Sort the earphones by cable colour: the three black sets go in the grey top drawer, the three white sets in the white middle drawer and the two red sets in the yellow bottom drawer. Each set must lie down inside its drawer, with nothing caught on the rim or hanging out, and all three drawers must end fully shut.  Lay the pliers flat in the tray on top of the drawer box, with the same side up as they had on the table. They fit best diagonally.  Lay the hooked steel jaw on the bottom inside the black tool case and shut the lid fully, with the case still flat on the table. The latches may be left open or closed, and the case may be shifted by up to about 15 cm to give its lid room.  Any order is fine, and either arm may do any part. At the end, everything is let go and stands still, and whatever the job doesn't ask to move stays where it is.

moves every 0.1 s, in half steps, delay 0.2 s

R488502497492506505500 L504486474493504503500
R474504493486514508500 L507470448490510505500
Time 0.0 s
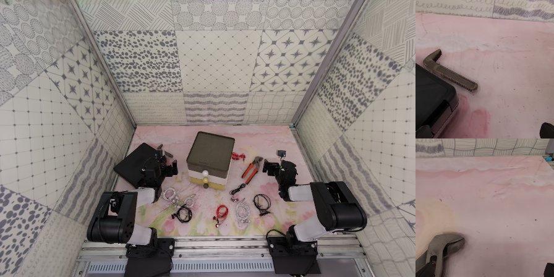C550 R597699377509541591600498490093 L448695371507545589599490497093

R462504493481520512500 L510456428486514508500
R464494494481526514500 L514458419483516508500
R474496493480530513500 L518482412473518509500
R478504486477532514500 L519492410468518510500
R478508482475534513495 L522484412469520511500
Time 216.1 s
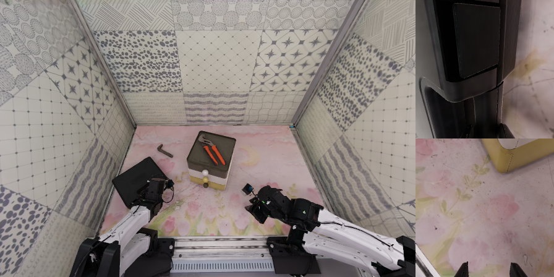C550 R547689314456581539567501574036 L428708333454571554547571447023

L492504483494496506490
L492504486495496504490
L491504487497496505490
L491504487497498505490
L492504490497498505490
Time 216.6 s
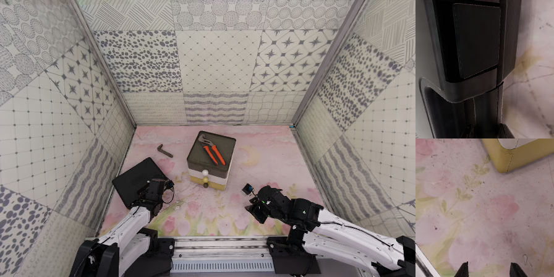C550 R547689314456581539567501574036 L429708332454571553547570447023

L493504493
L493504493
L494504494
L494504494
L494504494
L496502495
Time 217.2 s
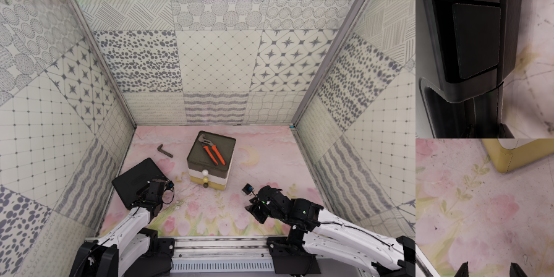C550 R547689314456581539567501574036 L429708331454571553547571447023

L496502495
L495502497
L495500497
L497500498
L497500498
L497502498
L497500498
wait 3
L498500499498500499519
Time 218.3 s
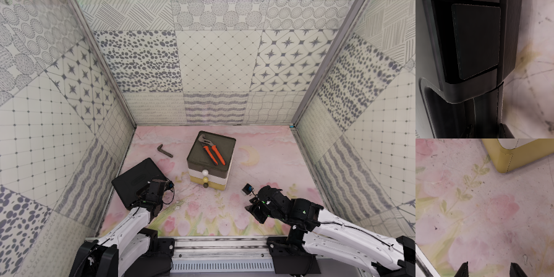C550 R547689314456581539567501574036 L428708331453570553546571447023

L498500499498500499519
L505500503500500496514
L522488528513504487500
L526488533515506484500
L525488532515504484500
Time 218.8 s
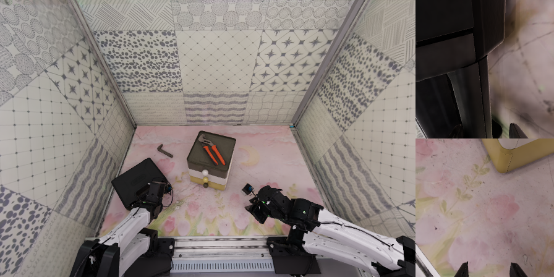C550 R547689314456581539567501574036 L425710326446570546542570443041

L530478524514504485500
L535468512513504487500
L550454499517500496500
L559450481519496507500
L555462488523490519500
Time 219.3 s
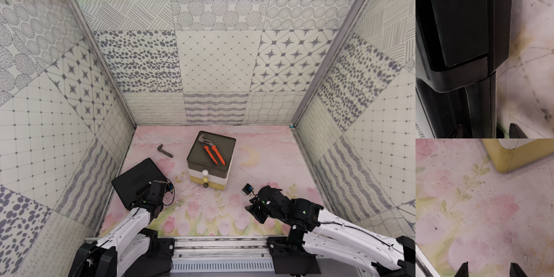C550 R547689314456581539567501574036 L430706329452570554544572446041

L533472500531482529500
L514480516536476532500
L510476525541480528500
L514466535544484521500
L511462531539488510500
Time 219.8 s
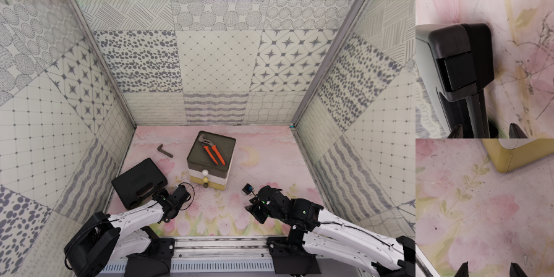C550 R547689314456581539567501574036 L442705329443555560529583452041

L512468526534492510470
L510474521529494511470
L512480519523496512483
L510480518521496511500
L510478518521496511500
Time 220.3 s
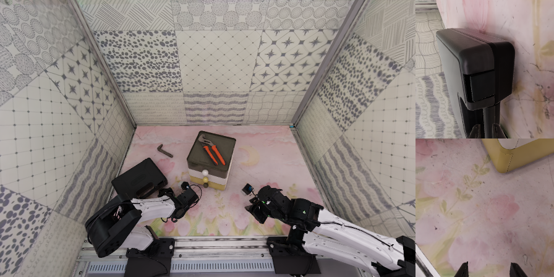C550 R547689314456581539567501574036 L446703333437542566525591466011

L511480516521498511500
L510482514519498512500
L505482510515498510500
L500484507512498507500
L498484503510500506500
